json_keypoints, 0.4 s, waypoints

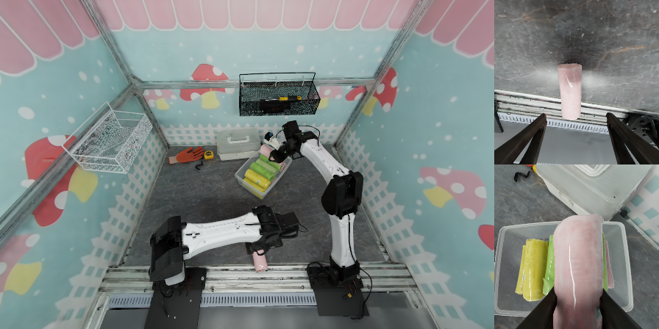R 505 -95 157, 34 43 -84, 76 -65 -3, 37. L 100 -16 110, 1 -1 -100, 21 -98 1, 83. Camera -54 42 797, 62 -1 -78, -1 -100 0
{"right": {"points": [464.3, -146.7, 257.1, 483.6, -76.4, 157.5, 527.0, -113.8, 156.1]}, "left": {"points": [99.0, -15.3, 230.4, 111.1, -66.4, 110.8, 89.5, 34.1, 109.9]}}

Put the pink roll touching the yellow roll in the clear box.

{"right": {"points": [475.4, -132.0, 247.7, 501.1, -64.3, 149.6, 535.2, -92.1, 149.2]}, "left": {"points": [87.0, -4.3, 226.2, 97.2, -53.5, 105.6, 75.7, 47.3, 106.8]}}
